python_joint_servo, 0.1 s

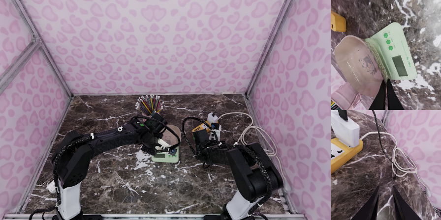R joints 19 94 36 1 52 18, 339 -328 67, 56 -64 -53, -44 -77 47, 28. L joints -46 113 84 -42 -3 72, 316 -11 80, 25 -21 -95, -85 42 -32, 5. Camera -132 -66 886, 64 2 -76, 1 -100 -2
right.servo_j([0.325, 1.640, 0.626, 0.010, 0.914, 0.309])
right.gripper.move(0.028)
left.servo_j([-0.811, 1.971, 1.469, -0.730, -0.051, 1.258])
left.gripper.move(0.005)

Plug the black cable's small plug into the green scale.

right.servo_j([0.311, 1.608, 0.555, 0.178, 0.935, 0.455])
left.servo_j([-0.824, 2.115, 1.705, -0.748, -0.076, 1.217])
left.gripper.move(0.000)
